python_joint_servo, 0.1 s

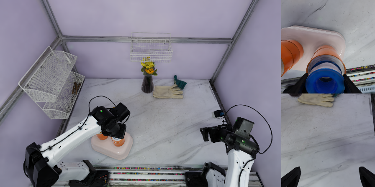R joints -31 39 43 -55 -27 -31, 207 -333 191, 69 12 -71, 17 -99 0, 95. L joints -42 72 66 -73 -7 -31, 186 162 170, 20 -3 -98, -19 -98 -1, 53. Camera -139 36 880, 65 0 -76, 1 -100 0
right.servo_j([-0.544, 0.685, 0.744, -0.966, -0.477, -0.545])
right.gripper.move(0.095)
left.servo_j([-0.738, 1.258, 1.144, -1.278, -0.123, -0.545])
left.gripper.move(0.053)

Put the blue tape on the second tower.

right.gripper.move(0.096)
left.servo_j([-0.737, 1.258, 1.144, -1.278, -0.123, -0.542])
left.gripper.move(0.045)
